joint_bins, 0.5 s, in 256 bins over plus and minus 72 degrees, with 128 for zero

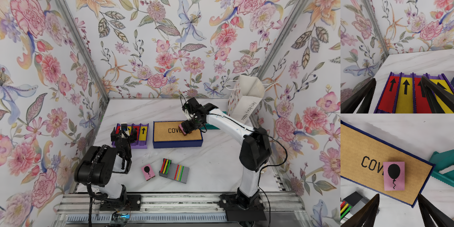R joints 35 109 94 -56 3 7, 364 -64 148, 29 15 -94, 45 -89 0, 78. L joints -5 92 11 76 -21 11, 362 331 148, 96 27 -6, 25 -94 -21, 94. Camera -135 57 881, 64 0 -77, -1 -100 0

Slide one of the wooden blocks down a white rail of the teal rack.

130 131 122 138 129 129 213 128 128 128 128 128 128 255
